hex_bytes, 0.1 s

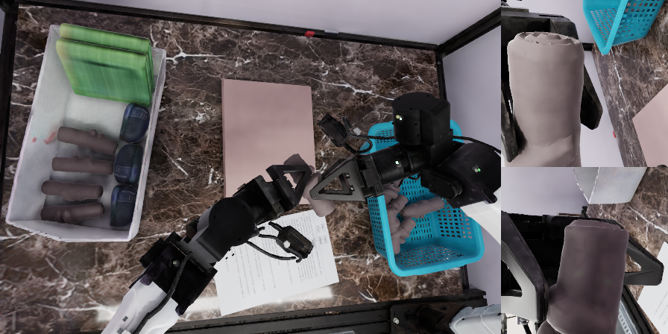R 216 463 29, -88 34 -33, 29 94 17, 39. L 179 480 48, 83 25 49, -17 96 -21, 80. Camera 702, 22 97 14, 98 -22 0

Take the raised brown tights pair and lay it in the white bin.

800800800800800800FFF8037FF8178008008002BE
